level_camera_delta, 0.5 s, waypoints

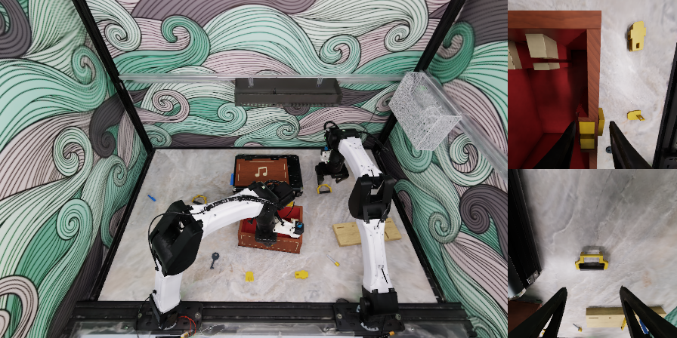R 306 798 617, 0 100 -1, 99 0 10, 73. L 49 777 361, 13 99 -2, -14 -1 -99, 46. Camera 871, 0 76 65, 100 0 0

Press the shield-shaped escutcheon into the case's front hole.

R500501499500500500501 L502513501501500499501
